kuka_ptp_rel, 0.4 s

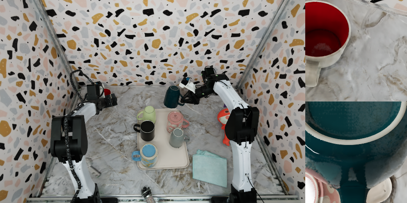R joints 7 135 127 -66 -46 -52, 490 -118 162, 9 74 -67, 93 -31 -21, 14. L joints 4 112 76 -8 11 -11, 524 310 115, 71 -14 -69, 7 -96 27, 94. Camera -120 64 882, 64 -2 -77, -1 -100 1

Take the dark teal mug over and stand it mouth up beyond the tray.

R: PTP_REL {A1 1.27, A2 -7.30, A3 -13.64, A4 16.67, A5 -3.08, A6 19.54}
R: GRIP(0.0)
L: PTP_REL {A1 -2.76, A2 -6.16, A3 -8.24, A4 7.36, A5 3.41, A6 -13.01}
L: GRIP(94.6)
